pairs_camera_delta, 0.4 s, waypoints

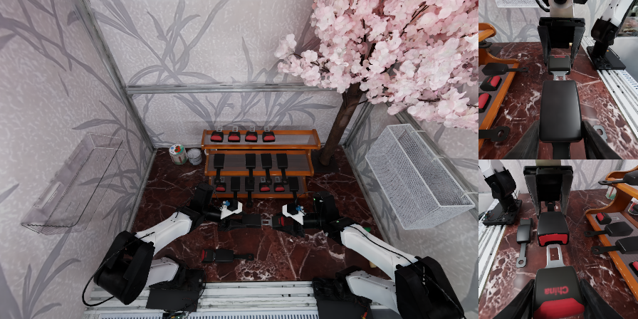R 156 241 791, -90 16 41, 15 -77 62, 51. L 13 233 792, 94 26 23, -5 77 -64, 46. Camera 905, -1 -63 -77

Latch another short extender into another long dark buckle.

R: position x=-8 y=-2 z=+3 rotation rx=+0.3 ry=+2.1 rz=+0.3 grip=-42 | L: position x=+0 y=+0 z=+0 rotation rx=+0.1 ry=+0.0 rz=+0.0 grip=-46
